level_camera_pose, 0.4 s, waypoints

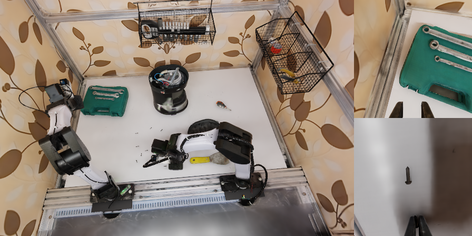R -24 943 300, -1 100 0, 1 0 100, 4. L -523 782 573, -19 71 67, 97 1 26, 19. Camera 956, -2 86 52, 100 2 0
R494736325499600500501500600004 L369696393481571567597501526019

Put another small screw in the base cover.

R495726326500600500499500600000
